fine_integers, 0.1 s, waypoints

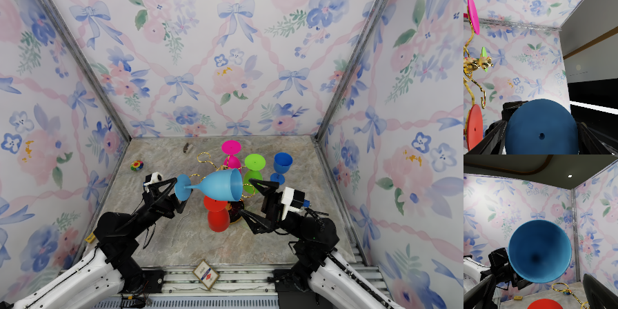R 138 -100 408, 31 83 47, 94 -33 -4, 92. L 185 92 381, 50 -77 39, -14 37 92, 73. Camera -107 -59 879, 64 1 -77, -1 -100 -1
13827,-9983,40842,-10383,-6865,-16757,9214,18525,9190,38131,11166,3790,4361,7327

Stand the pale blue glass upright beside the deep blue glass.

14340,-7986,42342,-10361,-6860,-16718,9259,18525,9190,38131,11206,3848,4277,6134
